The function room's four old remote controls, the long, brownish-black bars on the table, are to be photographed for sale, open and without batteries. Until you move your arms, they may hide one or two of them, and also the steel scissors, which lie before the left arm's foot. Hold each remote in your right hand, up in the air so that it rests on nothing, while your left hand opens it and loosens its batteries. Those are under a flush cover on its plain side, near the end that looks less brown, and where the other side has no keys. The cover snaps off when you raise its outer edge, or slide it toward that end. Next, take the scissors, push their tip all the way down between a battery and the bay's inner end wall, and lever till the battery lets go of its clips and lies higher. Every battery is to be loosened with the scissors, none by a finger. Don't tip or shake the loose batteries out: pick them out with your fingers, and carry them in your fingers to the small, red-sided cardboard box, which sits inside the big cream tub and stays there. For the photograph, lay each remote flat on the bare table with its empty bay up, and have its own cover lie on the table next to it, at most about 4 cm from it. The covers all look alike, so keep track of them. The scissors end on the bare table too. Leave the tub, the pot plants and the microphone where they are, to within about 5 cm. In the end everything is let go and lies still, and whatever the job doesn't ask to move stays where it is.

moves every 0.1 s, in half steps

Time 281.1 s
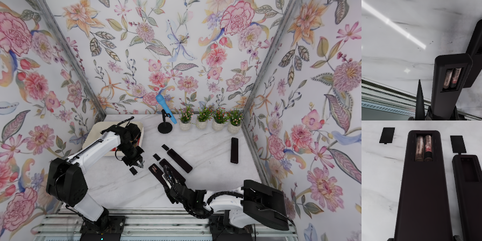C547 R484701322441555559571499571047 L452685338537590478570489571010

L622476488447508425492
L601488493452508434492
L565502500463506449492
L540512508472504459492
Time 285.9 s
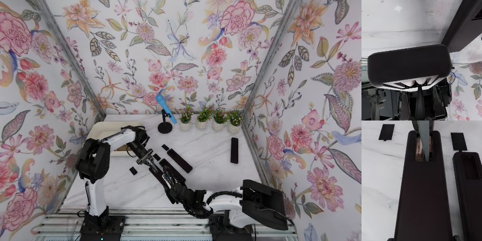C547 R484702322441556559570499571047 L467693339562563452569486571010

R498494501 L509490501536498528492
R498494501 L511484496534496527492
L510484499523494518492
L505486503513492508492
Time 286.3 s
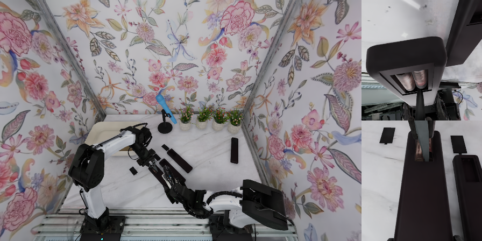C547 R483701322441555559571500571047 L468693338552576461572485568010

L503488503507492502492
L504486501506494498492
L504484501506496498492
L504484501506498498492
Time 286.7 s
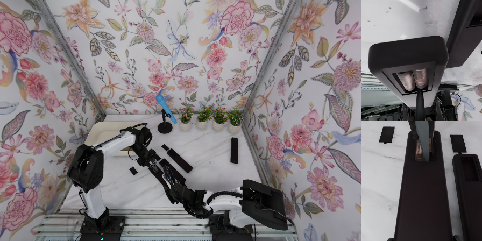C547 R484701323441555559571499571047 L468693338552577463571486569010

L504484501
L504486501
L503492501
R502504499 L503494501
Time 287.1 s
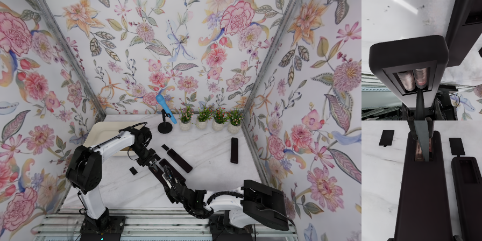C547 R484700323441554560571500570047 L468692338552578465571484569010

R501506497 L504496499
R501506497 L502496499
R501506497 L502496499
R502506499 L502496499
R501506497 L502496499
R501506497 L502496499
R501506497
R501506497
R501506497
R501506497
R501506497 L501504497
R501506497 L501512496
R501506497 L501514496
R501504497 L501516496
L503512497509500508492
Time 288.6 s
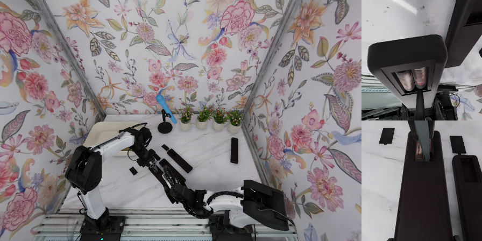C547 R484701323441555559571499571047 L468693338552578465570484569010

L505510494518500517492
L505508494526498528492
L505506494529498533492
L505506494529496533492
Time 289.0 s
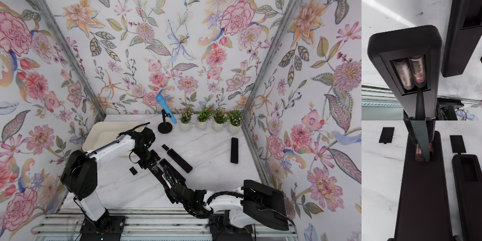C547 R484701323441555559571499571047 L469693337542587476573483566010

L505508494529496533492
L503508497523494526492
L502510499517494520492
L500512500511494515492
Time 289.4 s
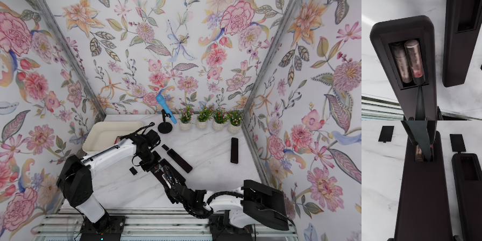C547 R484701322441555559571499571047 L471692336532594487575483564010

L498514501511494515492
L498514501511496515492
L496514501511496515492
L496514501511496513492
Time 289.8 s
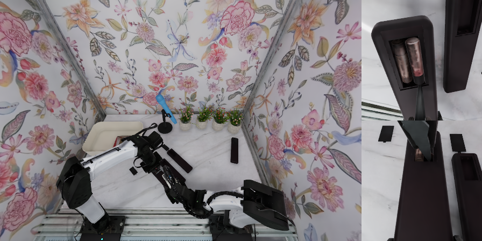C547 R484701322441555559571499571047 L471692335526596493576484563010

L496512501511496513492
L496512501508496512492
L494512502505496509492
L491508505490496495492
